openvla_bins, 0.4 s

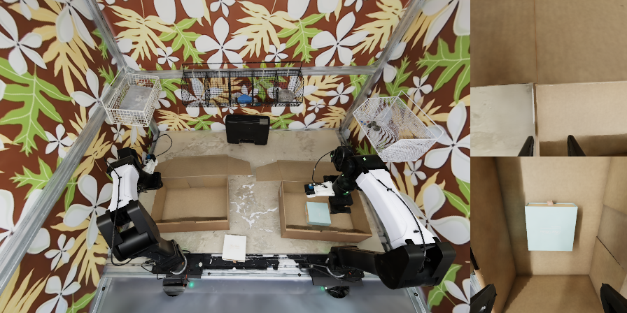R 361 165 727, 2 59 81, 9 -81 58, 94. L -340 127 838, 12 36 92, 99 -10 -9, 31. Camera 878, -4 -59 -80

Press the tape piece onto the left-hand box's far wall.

127 129 128 127 127 128 255 127 127 128 128 128 128 86
